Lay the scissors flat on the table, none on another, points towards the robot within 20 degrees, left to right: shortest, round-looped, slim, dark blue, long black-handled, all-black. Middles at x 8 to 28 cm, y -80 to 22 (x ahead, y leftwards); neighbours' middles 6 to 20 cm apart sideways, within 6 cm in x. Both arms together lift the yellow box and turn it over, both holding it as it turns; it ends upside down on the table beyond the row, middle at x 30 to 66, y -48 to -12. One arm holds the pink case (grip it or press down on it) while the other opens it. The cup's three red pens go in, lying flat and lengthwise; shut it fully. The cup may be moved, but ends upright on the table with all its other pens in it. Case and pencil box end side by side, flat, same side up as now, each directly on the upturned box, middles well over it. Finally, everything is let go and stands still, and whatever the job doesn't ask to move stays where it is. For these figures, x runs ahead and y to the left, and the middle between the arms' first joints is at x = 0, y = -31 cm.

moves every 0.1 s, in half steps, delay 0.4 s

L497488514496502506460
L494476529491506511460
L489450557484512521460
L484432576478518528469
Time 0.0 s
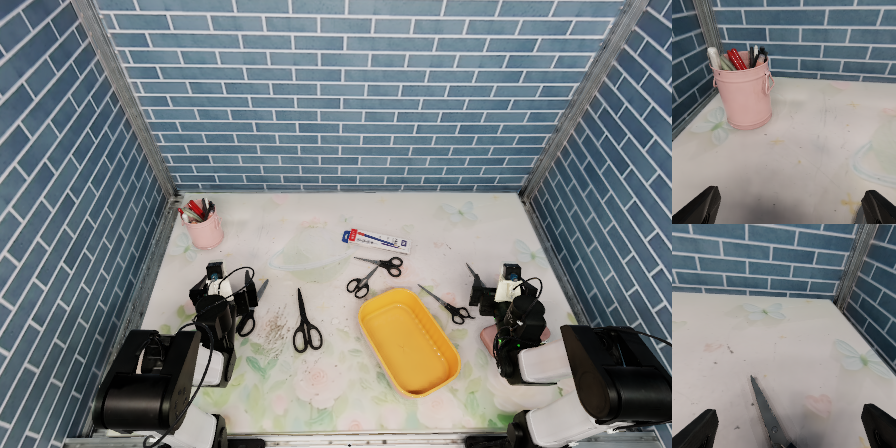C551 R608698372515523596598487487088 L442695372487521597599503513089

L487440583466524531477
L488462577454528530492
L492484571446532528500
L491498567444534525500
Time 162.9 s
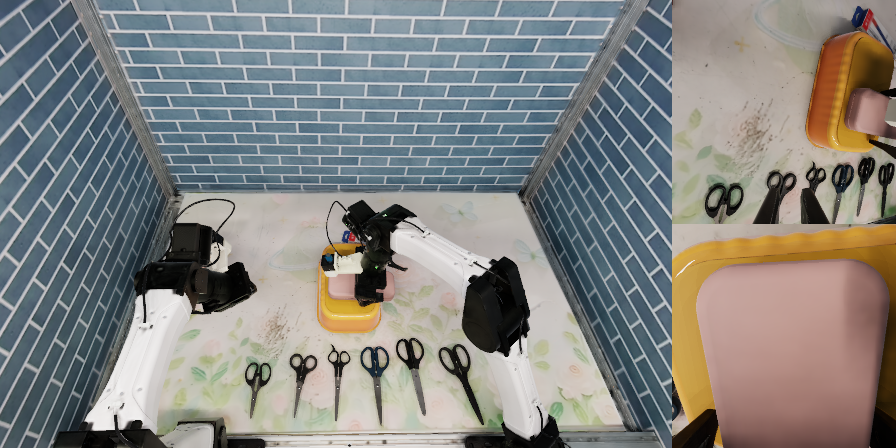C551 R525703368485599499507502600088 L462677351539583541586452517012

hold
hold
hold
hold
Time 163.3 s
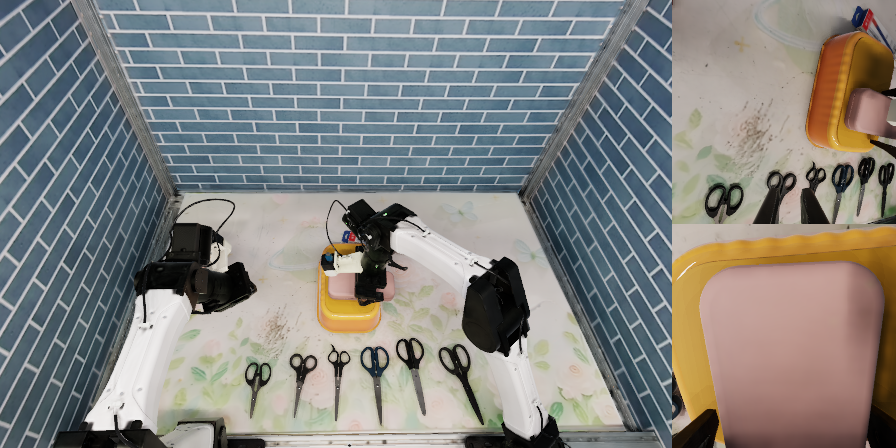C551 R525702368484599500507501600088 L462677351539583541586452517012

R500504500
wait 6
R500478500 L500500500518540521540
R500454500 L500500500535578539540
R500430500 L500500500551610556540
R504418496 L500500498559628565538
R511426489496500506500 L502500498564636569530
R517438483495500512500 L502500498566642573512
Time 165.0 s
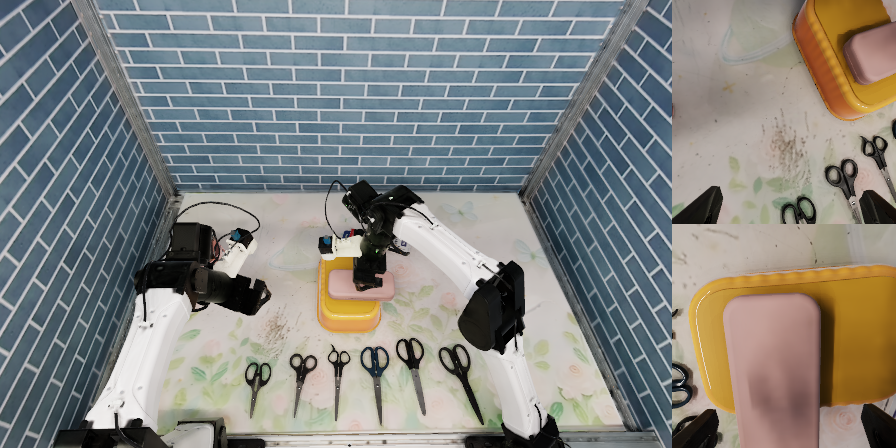C551 R523690371480598503507498600088 L463676352538583541584487447087

R505384484506496544500 L576506522502538494500
R503402486503496538500 L576504524501534490500
R511396485505496542500 L580504526501534488500
R519390484506498544500 L584504523501536486500
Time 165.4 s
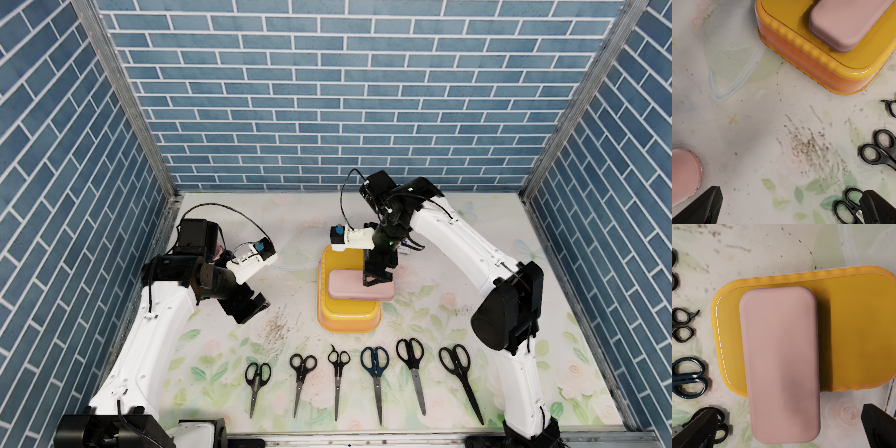C551 R526681370469595501509502600088 L467677353540584537558508419087

R521396482507498542500 L580500522501532486500
R538418479507496542500 L584502521501534484500
R550446478506494544500 L586502521501536484500
R545464482507494538500 L580502518501532484500
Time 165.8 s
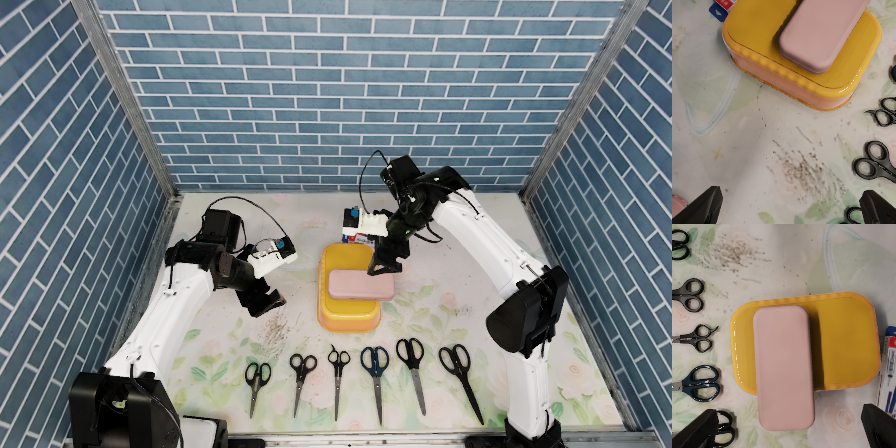C551 R528670370453588501508504600088 L477679357548583528544505411087

R542478493511496541500 L584504517501534484500
R536488493515494543500 L587504515499536482500
R525492488515492539500 L582502516501532482500
R518502495517494543500 L585506515500534480500
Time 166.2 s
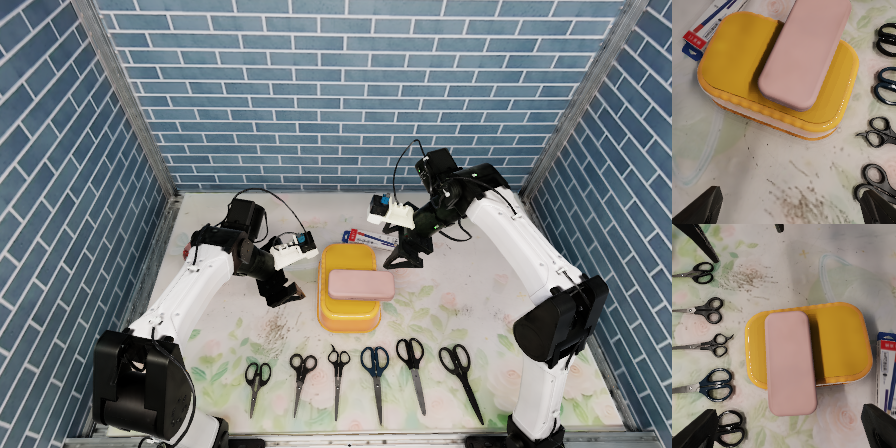C551 R537663368439579501510507599088 L489680362556580519530502405087

R510514499520494545500 L587506511498534480500
R506514496519494541500 L581504512499532482500
R500520502521494542500 L573504506499530482500
R498524506524496548500 L562504501499528482500
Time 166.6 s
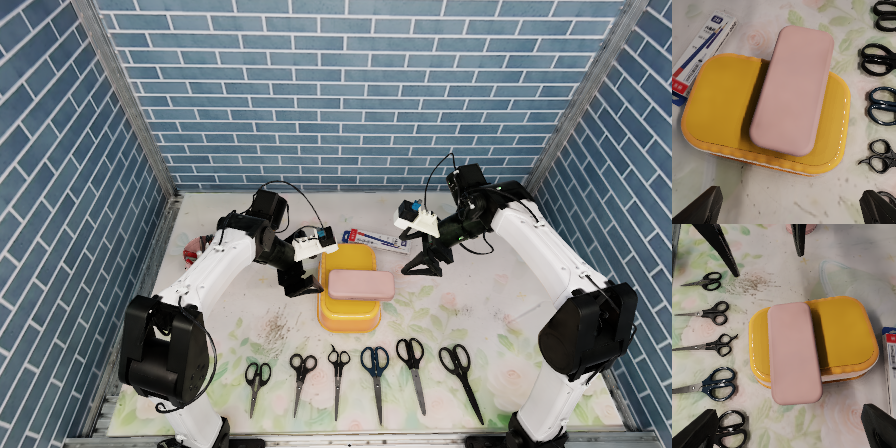C551 R545667367427569501510510599088 L500682366563577510516500401087

R498520502522496544500 L552502498499522484500
R500524504522498546500 L537502491497516488500
R497524508524498548500 L525500484495512492500
R498526506520498545500 L519498486496508494500
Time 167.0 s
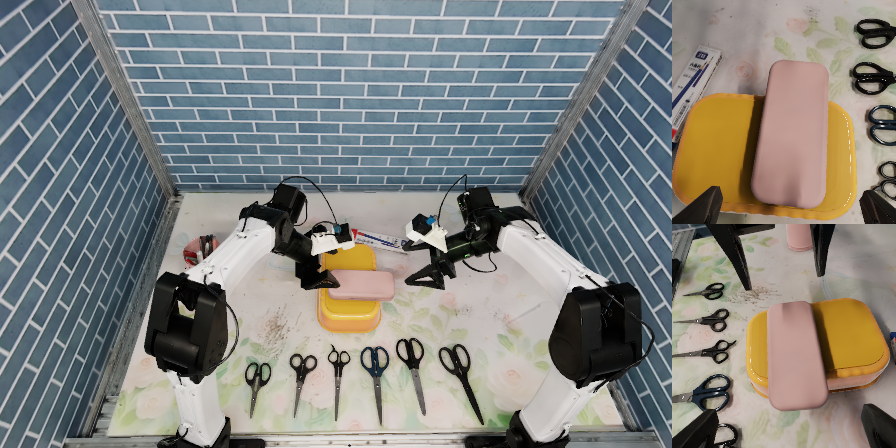C551 R548678366417556501509511599088 L511683370569572502502500400087

R499530508517498543500 L515500487496508496500
R497530512515498541500 L513504485494506496500
R499532508513496539500 L513506483494506496500
R498518506513496533500 L511506485494506498500
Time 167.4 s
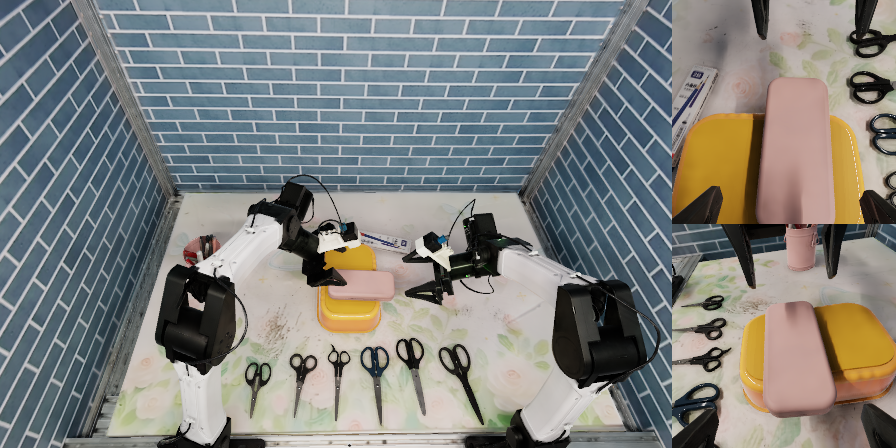C551 R549689365407536504508509599088 L515683372572569499497502400087

R501504508516496529500 L507506487496504498500
R500494506516496525500 L502504494
R500494504516498521500
R502496500513498517500
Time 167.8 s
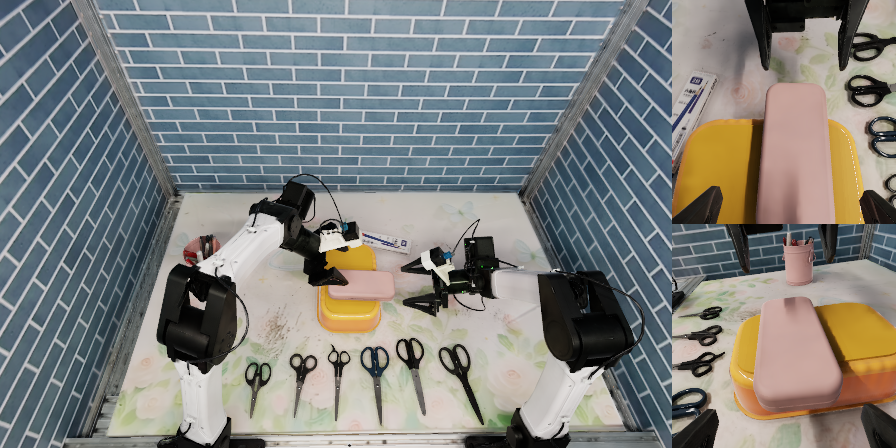C551 R550698366403522506508509599088 L516683371573568497495501400087

R502492498511498515500
R502484498511498511500
R502484496511498509500
R502488494511498509500
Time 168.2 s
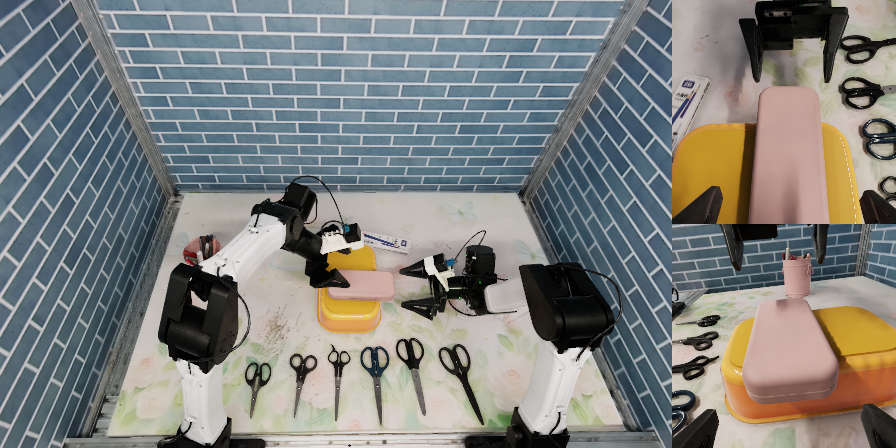C551 R550703367401511507507508599088 L517683370573568495493500400087

R504498494507500509500
R504500494505500508500
R504488494506500506500
R502476496510500503500
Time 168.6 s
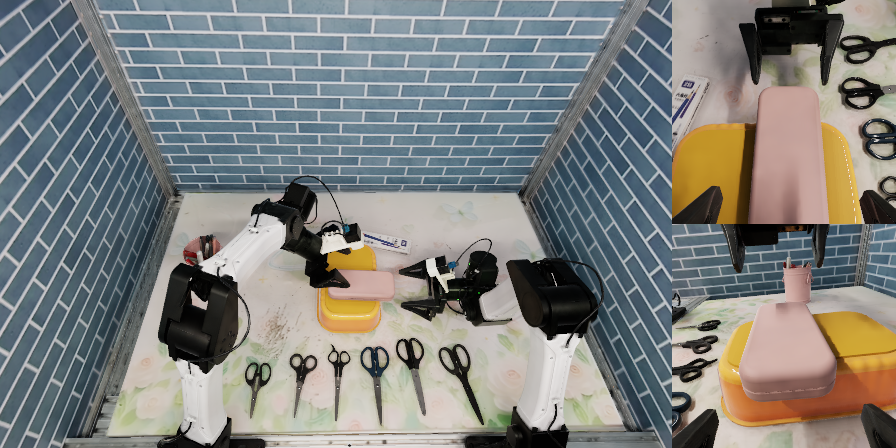C551 R549703367400506506506506600088 L517683370573568495493500400087

R502478498510502501500
R502484500506502502500
R502486500
R502488500
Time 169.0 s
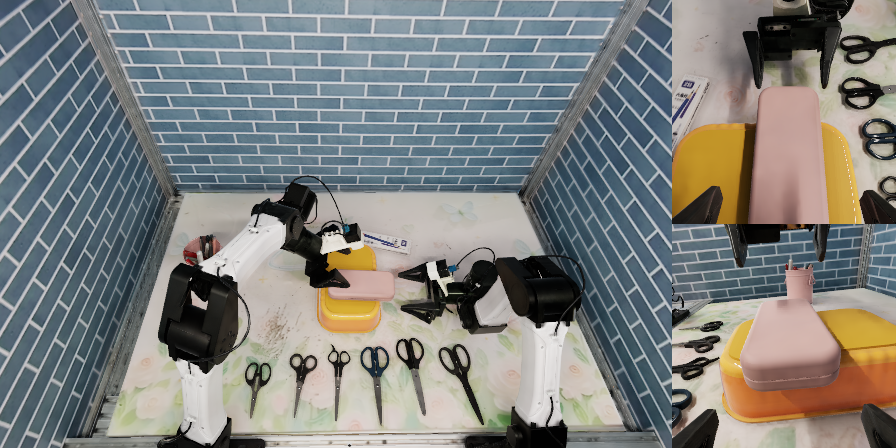C551 R550705367400502505505506600088 L517683370573568495493500400087

R502492500
R502494500
R500496500
hold
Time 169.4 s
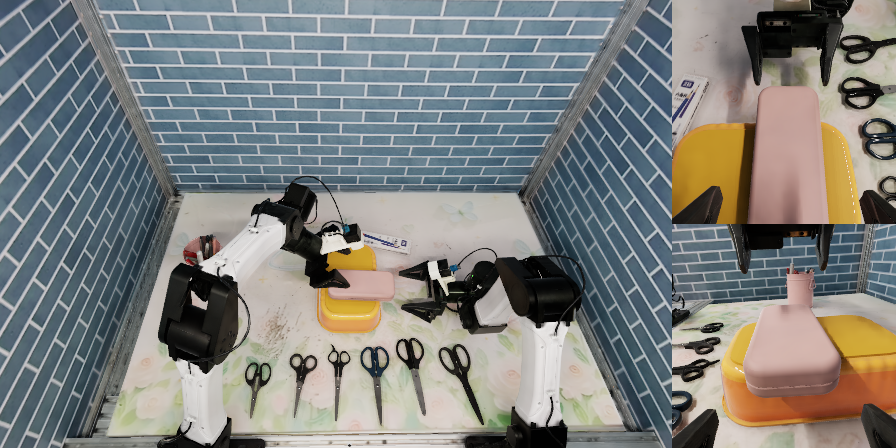C551 R550704367400502505505504600088 L517684370573568495493499400087

R500496500
R500496500
R500496500
R500496500
